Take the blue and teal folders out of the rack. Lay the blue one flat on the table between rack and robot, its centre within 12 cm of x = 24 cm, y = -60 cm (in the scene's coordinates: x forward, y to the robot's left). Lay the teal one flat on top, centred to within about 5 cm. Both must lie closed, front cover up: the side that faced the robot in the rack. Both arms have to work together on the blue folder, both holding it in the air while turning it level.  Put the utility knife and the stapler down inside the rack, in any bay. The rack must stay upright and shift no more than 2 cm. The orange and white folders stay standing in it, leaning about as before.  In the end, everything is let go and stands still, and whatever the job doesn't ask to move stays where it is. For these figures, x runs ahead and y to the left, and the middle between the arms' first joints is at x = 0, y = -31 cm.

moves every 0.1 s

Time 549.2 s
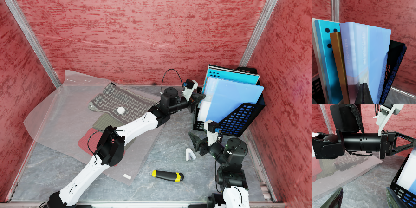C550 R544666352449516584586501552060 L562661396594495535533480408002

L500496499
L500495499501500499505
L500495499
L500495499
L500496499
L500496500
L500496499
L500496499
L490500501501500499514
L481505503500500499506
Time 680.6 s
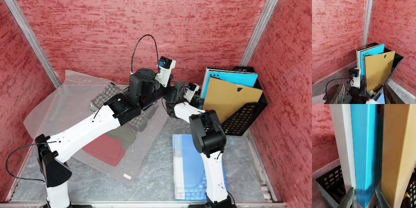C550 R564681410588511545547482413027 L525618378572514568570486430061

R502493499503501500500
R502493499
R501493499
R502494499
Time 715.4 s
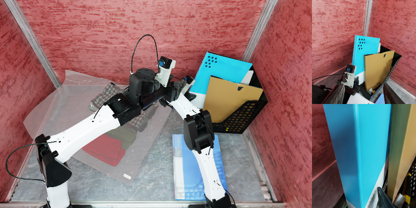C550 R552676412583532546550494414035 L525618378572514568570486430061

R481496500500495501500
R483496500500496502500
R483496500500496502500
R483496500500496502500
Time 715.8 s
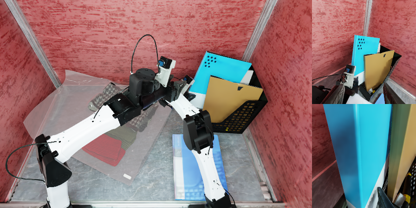C550 R551675412583532546551494414035 L525618378572514568570486430061

R484497499500496501500
R489497499500497501500
R494499500
hold
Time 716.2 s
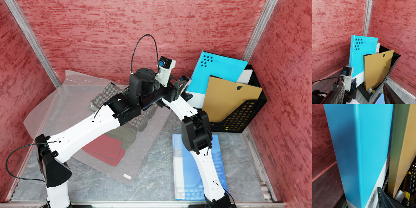C550 R548675412582531549553494415035 L525618378572514568570486430061

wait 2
R493499498500498500500
R487499496500498498500
R481500494501497497500
R478501492501496496500
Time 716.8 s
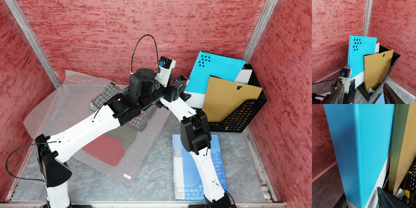C550 R544674412580531551555495417035 L525618378572514568570486430061

R479503490500496494500
R482504488500496493500
R486504486500496493500
R487503485501496494500
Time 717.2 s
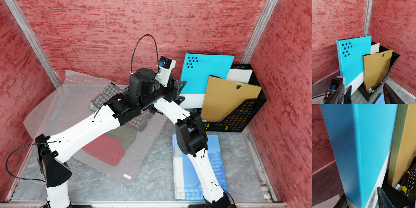C550 R536677408579526556560486421034 L525618378572514568570486430061

R488497485504497497500
R490492486507498498500
R494488484508499498506
R498485481509500498500
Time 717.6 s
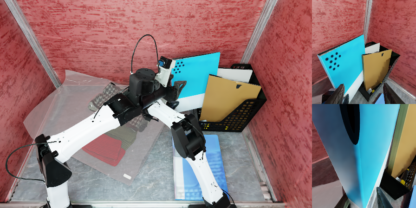C550 R528680403575526561565480427032 L525618378572514568570486430061

R503482478510501498500
R507480476511501498500
R511478474511502498506
R514476474512502497500
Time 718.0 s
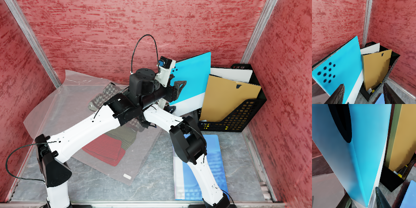C550 R525681397573525564568481430029 L525618378572514568570486430061

R517475475512502497500 L498507500
R519476473512501496506 L497514500501501499500
R519475482512502496500 L497513499
R519474486513502497500 L495507499502501498500
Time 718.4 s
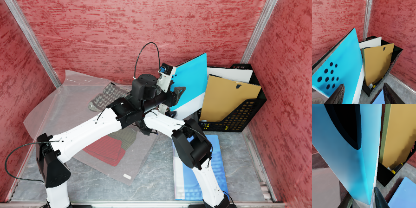C550 R525681388571525566571481432026 L526626378572518568570486430061

R519475488513502497506 L493494498504501495500
R520476486512501496500 L492492498505501494500
R518476491511502496500 L493489498505501495500
R517476493511502496500 L494489499505501495500
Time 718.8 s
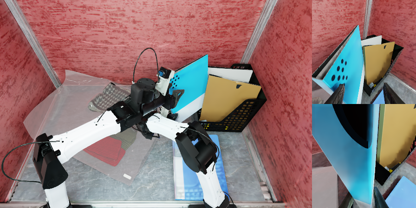C550 R527680385569525568572483433025 L525629378572516567569486429061

R516477494511502495500 L495489499504501495500
R517478491511502495500 L494492498504501496500
R517477491511502495500 L494493498504501496500
R518477491511502495500 L494493498504501496500
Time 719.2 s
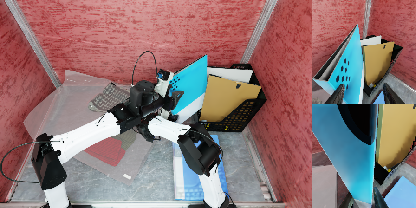C550 R527680382567524570574482435024 L524631378573514567569486429061

R518477492511503496506 L494491499504501497500
R517477495511503496500 L494490500503500497500
R516477497511504497500 L493489501503500498500
R516478498511504497500 L492490501503499498500
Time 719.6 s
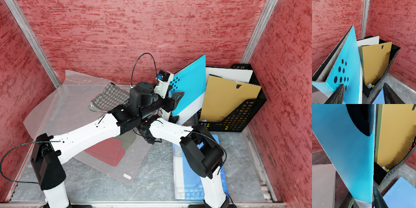C550 R528680381566524571575481436024 L525631377574513566567485427061

R515477499512505497500 L492490501503499498500
R515478499512505497500 L492490501502499498500
R516477499512505497500 L493490501
R515478499511505497500 L495492502
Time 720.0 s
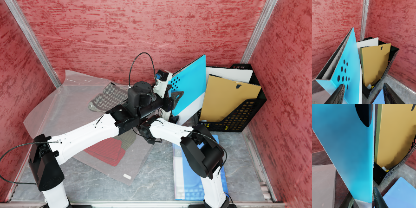C550 R528679381567523571575482436024 L524629377575511565566485426061

R512479499511504497500 L496496503
R510482500509504497500 L497501504
R508488501506503496500 L499504502
R504495500502501496506 L504504498
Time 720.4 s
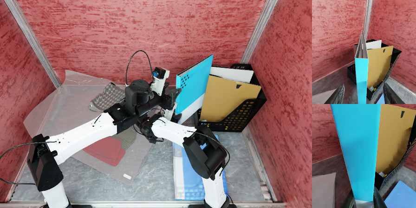C550 R530675380569517571572489432022 L522628379573509567568485428061

R501499501500500497500 L505504496
L505504496
R500502500498499498500 L504504498
R500502500498500498500 L502503499
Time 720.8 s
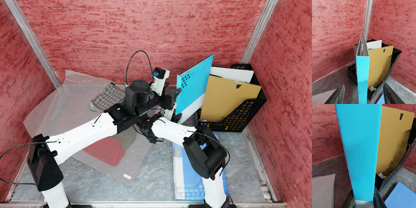C550 R531674381569515571572488432021 L522628379573509567568485428061

L502503499
L502503499
L502503499
L502503499
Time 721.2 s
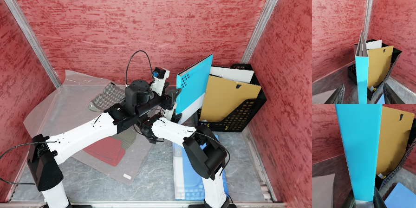C550 R531674380569514571572487432021 L522628379573509567568485428061

R499501501499500500490 L512504509502500499495
L523504518503499497495
L529505524503499497493
R499501501 L529504525503499497500
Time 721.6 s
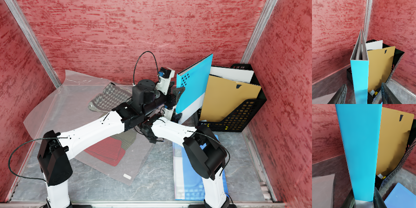C550 R531674380569514571572487432021 L528631383573509568568486428053

R499502501 L524500523502499497494
R499503500 L522495522503499497500
R500503500 L514493515502499497500
R500502500 L507497509
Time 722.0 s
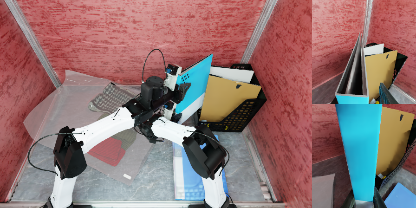C550 R531674381569515570572487432021 L534631389573506568568486428049

L502501505500499500460
L502501504500499500460
L502501504500500500472
L504501501499501499481
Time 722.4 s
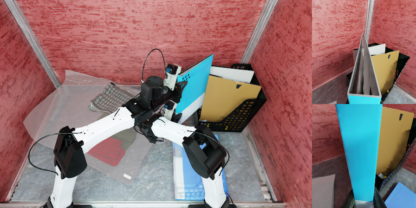C550 R531674381570514570572489431021 L533631390572505569569486429020

L504500501499501499481
L503501501499501499481
R498501499 L503500500
R498501499 L502501500
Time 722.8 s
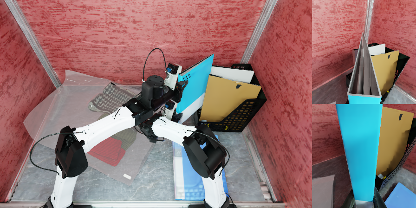C550 R531674381570514570571489431021 L534631390573506569569486428020

hold
hold
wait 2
R499501499499499499529
R499501499499499499529
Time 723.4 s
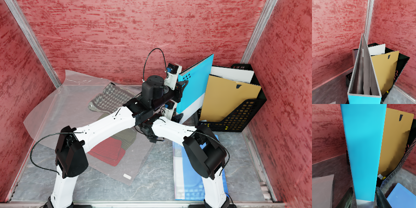C550 R531674381570514570572486432039 L534631390573506569569485429020

R499501499500499500519
hold
R501501499
R502500499502501502500
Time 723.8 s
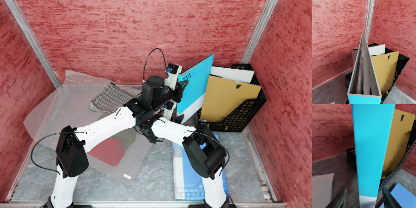C550 R531675381569514570572485432049 L534631390573505569569485429020

R491504491502493502500
R481509482501485502500
R473511475501479502500
R466506479503478505500
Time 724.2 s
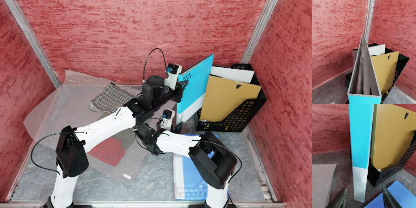C550 R528679372559514579580481443049 L534631390573505569569485429020

R483501482505486509500 L493497496
R501498481505495511500 L487495492
R515496480504501512500 L482493489
R527500481503504512495 L478490487
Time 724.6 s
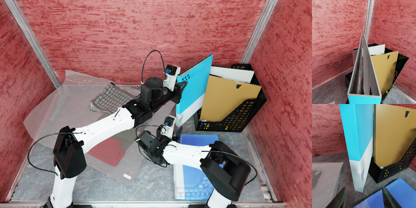C550 R528677365553513584585491448048 L533631389573504569568485429020

R537507481500506510495 L476488486
R545511483499507509500 L474486486
R532509491498506508500 L479486490
R533509495498506508493 L478485490
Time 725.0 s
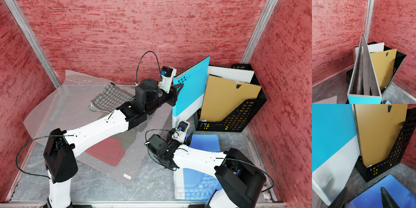C550 R540677360557515581582497443043 L529631385573506568568485429020

R534510498497507509493 L477483489
R543512497496508509500 L473481486
R528509500497506508500 L478481489
R526508503496505508493 L477480490
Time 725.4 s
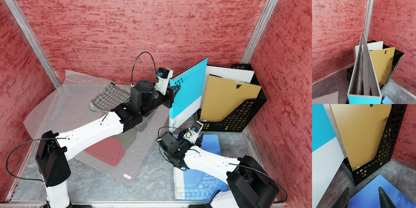C550 R552679359563520575576502435037 L525630382573508568568485428020

R529508506495507509493 L475479490
R540508506494509510500 L471477489
R542506507494511511494 L475478491
R540505509492511512494 L480478495503499498490
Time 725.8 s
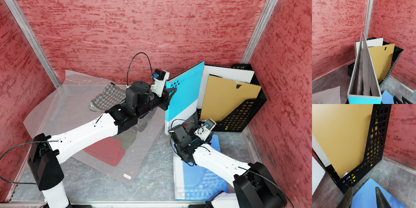C550 R566679359572527564566504425028 L522632379573512567568485428020

R531505510493509511500 L485474498505499496490
R527498514492510512500 L485467498507499494490
R524495515491511512500 L486462498508499493490
R517498512492509510500 L486461499508499493490
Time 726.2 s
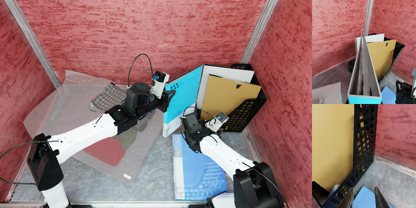C550 R577676363577536552554506416027 L521633379573515567569485429020

R513499509491510510500 L487461499508499493490
R510499506490511510500 L491466498507499494490
R510496507491513510500 L496477499505500495490
R507500502493509508500 L501490500503500497490
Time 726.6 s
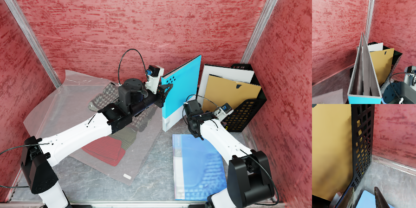C550 R580672367579544542544505411027 L517624379573506568568486429020

R504503497493508507500 L503499501
R503503497493508506500 L502502501
R502499501494508506500 L502504501
R502499501495508506500 L502504501
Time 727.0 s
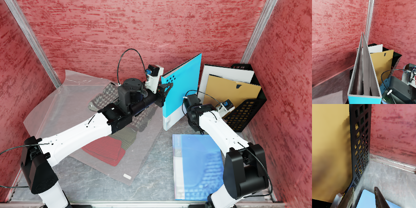C550 R580670368580548535539503408027 L517623379573505568568486428020

R503499499494508506500 L502504501
R503500499494508506500 L502504501
R503501499494508506500 L502504501
R502504497495506505500 L502504501
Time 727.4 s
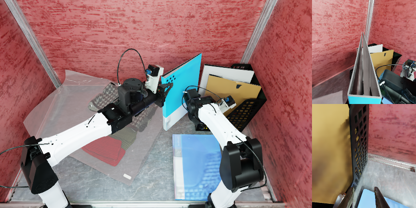C550 R580667369581551529533502406027 L517623379573505568568486428020

R502506496496504504500 L502503501
R502507496497503503500 L502503501
R502506498497503503500 L502503501
R501506498498502503500 L502503502
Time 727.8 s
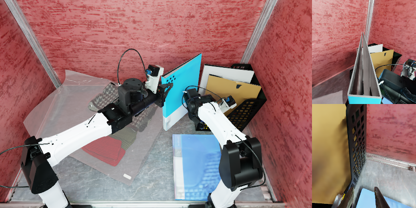C550 R580668368581552527532501405027 L517624379573505568568486428020

R501506499498502503500 L501503502
R501505500498502503500
R501504501
R500502501 L500497499
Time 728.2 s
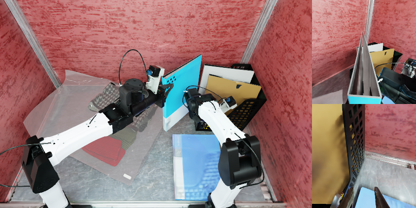C550 R581669368580554525530500405027 L518625379573506568568486428020

L500497499
L500498500
L499498500
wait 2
L485502501492501499490
